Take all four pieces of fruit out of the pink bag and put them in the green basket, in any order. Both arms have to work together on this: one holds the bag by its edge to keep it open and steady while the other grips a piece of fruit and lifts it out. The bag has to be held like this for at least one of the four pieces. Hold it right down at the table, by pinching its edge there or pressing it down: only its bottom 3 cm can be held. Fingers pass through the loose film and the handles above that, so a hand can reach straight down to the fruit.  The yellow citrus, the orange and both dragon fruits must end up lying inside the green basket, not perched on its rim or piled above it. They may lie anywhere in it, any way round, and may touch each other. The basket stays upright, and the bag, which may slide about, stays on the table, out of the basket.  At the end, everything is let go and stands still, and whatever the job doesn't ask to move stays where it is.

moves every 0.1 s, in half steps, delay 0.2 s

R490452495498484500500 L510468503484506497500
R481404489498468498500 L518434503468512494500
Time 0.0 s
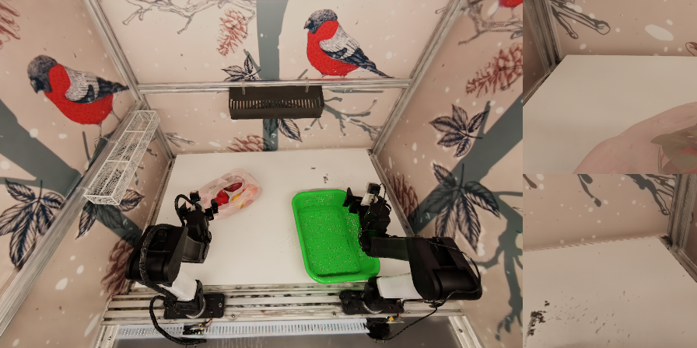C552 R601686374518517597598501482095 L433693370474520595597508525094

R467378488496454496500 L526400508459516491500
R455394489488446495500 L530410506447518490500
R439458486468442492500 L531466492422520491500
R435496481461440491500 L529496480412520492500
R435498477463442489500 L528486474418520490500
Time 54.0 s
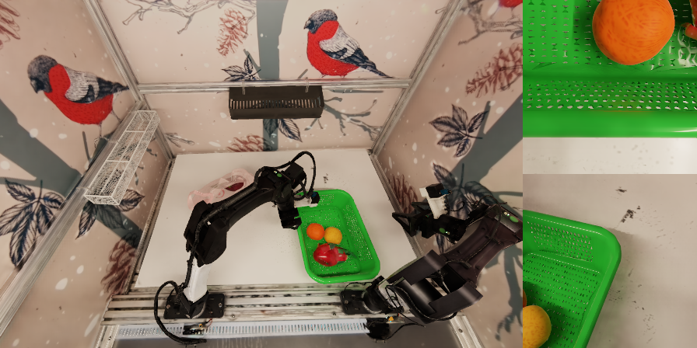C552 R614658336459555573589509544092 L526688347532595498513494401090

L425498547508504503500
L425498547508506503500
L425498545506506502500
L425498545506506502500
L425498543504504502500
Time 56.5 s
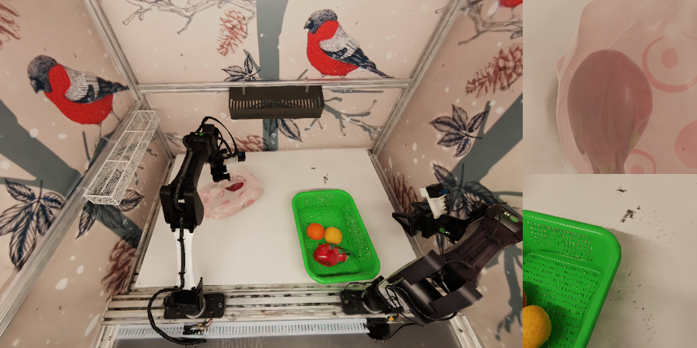C552 R614658336459555573589509544092 L462685398526594520515517403090

L482520505492500497500
L483520507492500497500
L486522503492500497500
L488522503492500497500
L494522500492502497500
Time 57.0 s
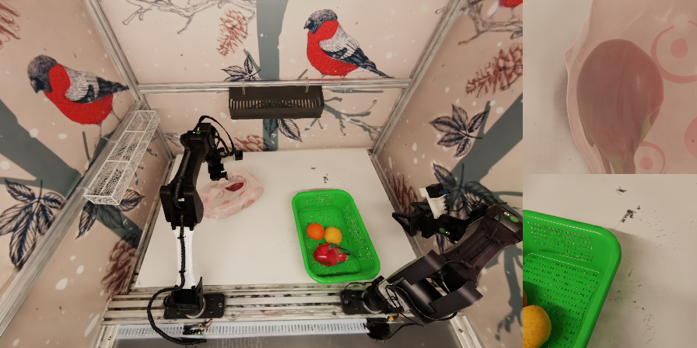C552 R614658336459555573589509544092 L459685401526594521515517403090

L496520498492502497500
L500520494492500497500
L500520494492500497500
L500520494492500497500
L500520494492500497500
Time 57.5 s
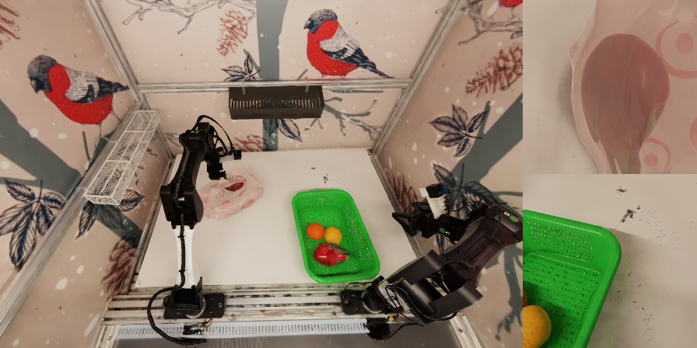C552 R614658336459555573589509544092 L458685401526594521514517403090

L500520494492500497500
L498518496494500500500
L498510498
hold
hold
hold
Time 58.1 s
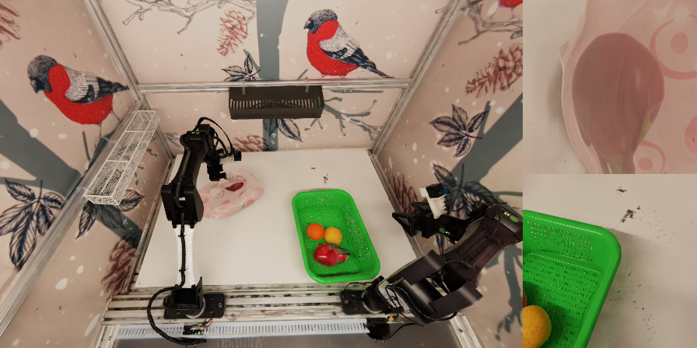C552 R614658336459555573589509544092 L458687401527595518515514402090

hold
L506530502500504500500
L512558507502508502500
L515582511504510502500
L521580521510510503500
L524566534516508501500
L528556536518508501500
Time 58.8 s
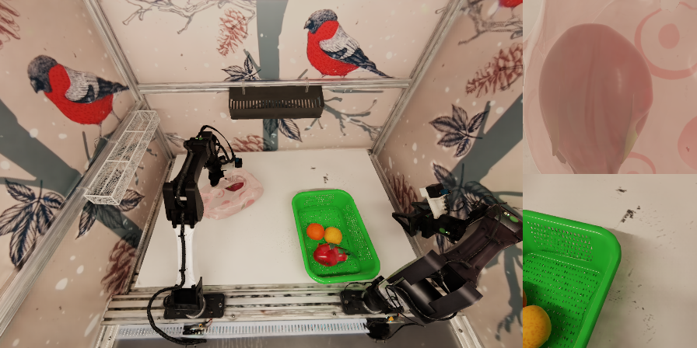C552 R614658336459555573589509544092 L458701399527596512512509401090

L526548532514508501500
L522546528510506503500
L518542523508504503500
L517538515506502502500
L515532511
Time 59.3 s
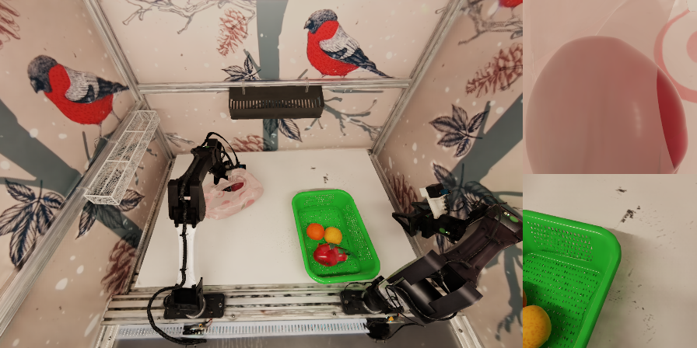C552 R614658336459555573589509544092 L461710403528595516509514401090

L511522509
L509520511
L510520507
L512526507
L512528505
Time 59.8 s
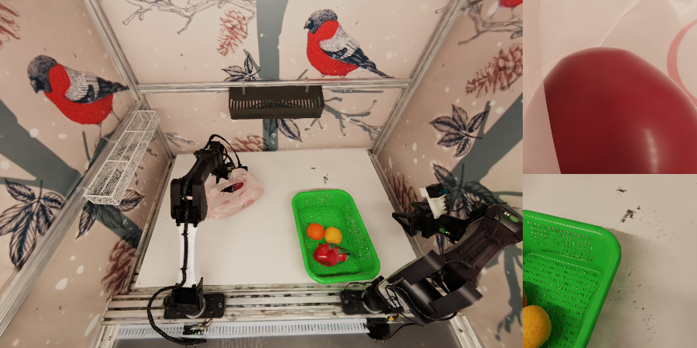C552 R614658336459555573589509544092 L462713405528594517508516402090

L512526505
L510520503
L508514503
L506510500
L506510500
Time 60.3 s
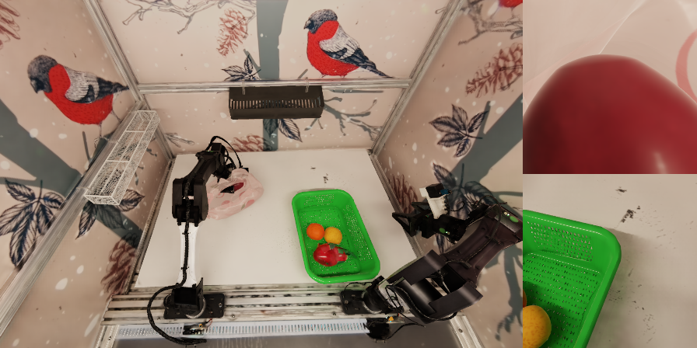C552 R614658336459555573589509544092 L463716405528594517507516402090

L506512500
L506510500
L504510500
L500506500
L498504500
L496502500500498502460
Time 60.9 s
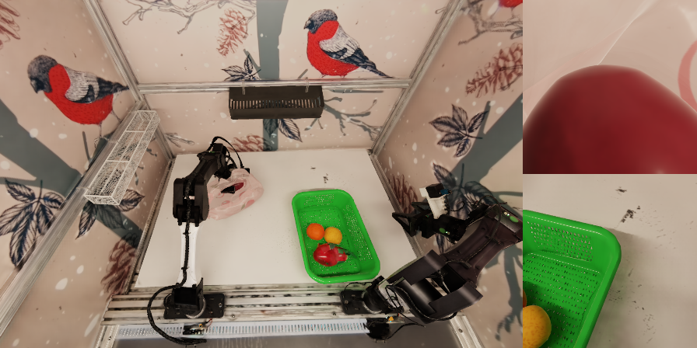C552 R614658336459555573589509544092 L465717405528594518507516402090

L498502500500500500460
L498500500500500500460
L498500500500500500460
L498500500500500500460
hold
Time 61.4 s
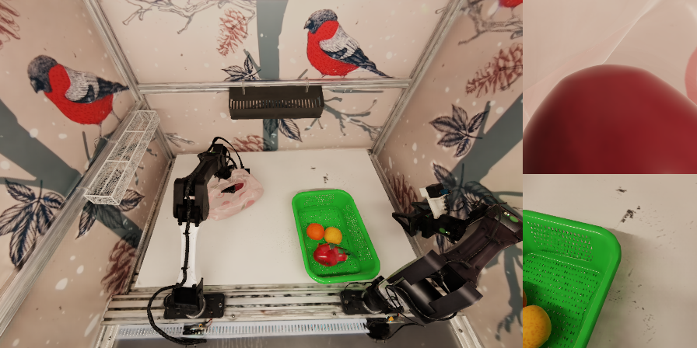C552 R614658336459555573589509544092 L464717405527595518508517402081

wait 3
L498478498502500500490
L498456498504500498490
L496408496510500499490
L494362494516500497490
L499316492522500496490
L500330502524500496490
L504320504528500494490
L529338488525496490490
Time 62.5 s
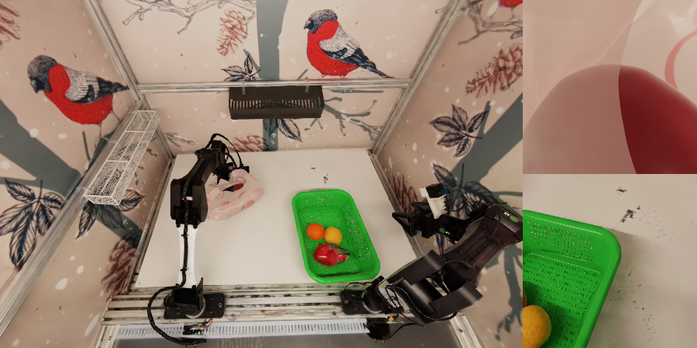C552 R614658336459555573589509544092 L464704404527594521508520402081

L554344472521492487490
L577364465517488483490
L595392461515486483490
L591426460509484483490
L584448468507482482490
